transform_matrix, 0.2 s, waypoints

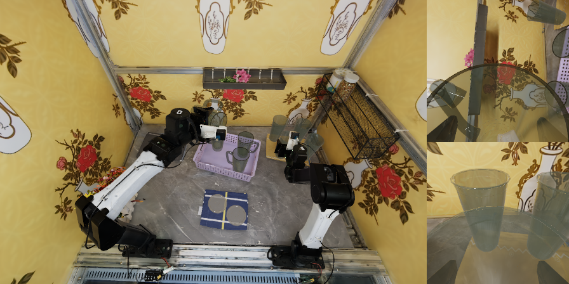R 515 -330 124, 98 -4 -22, -4 -100 0, 80. L 395 59 389, 80 -55 -24, -31 -3 -95, 79. Camera -120 16 883, 63 4 -78, 6 -100 -1
right matrix: 0.215 -0.041 0.976 0.515 -0.013 -0.999 -0.039 -0.330 0.977 -0.004 -0.215 0.124; gripper: 0.080
left matrix: -0.513 -0.306 0.802 0.395 -0.837 -0.031 -0.547 0.059 0.192 -0.952 -0.240 0.389; gripper: 0.079

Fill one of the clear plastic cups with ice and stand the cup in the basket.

right matrix: 0.208 -0.041 0.977 0.514 -0.011 -0.999 -0.040 -0.330 0.978 -0.002 -0.208 0.129; gripper: 0.079
left matrix: -0.507 -0.311 0.804 0.395 -0.839 -0.034 -0.542 0.059 0.197 -0.950 -0.244 0.389; gripper: 0.067
